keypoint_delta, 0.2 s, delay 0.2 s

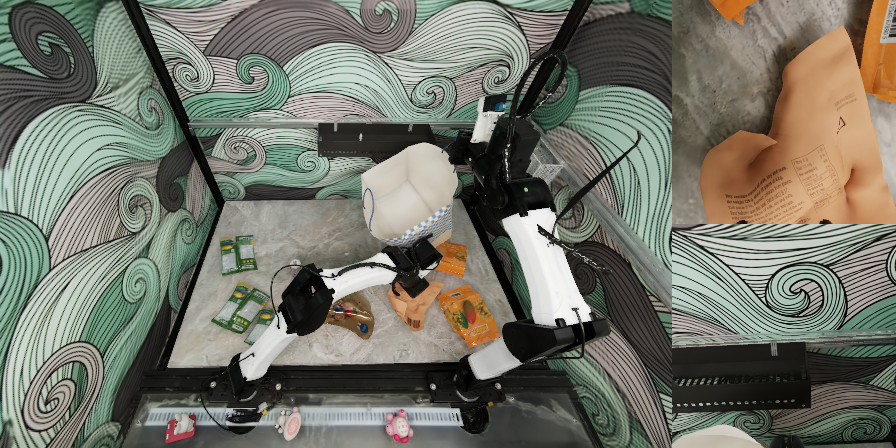R 306 353 592, -2 10 99, 100 5 2, 3. L 250 780 424, 39 88 26, 53 1 -85, 30. Camera 887, 0 76 65, 100 0 0

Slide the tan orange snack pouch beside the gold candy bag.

R500500500504500500496500500 L505526501499502489495503497
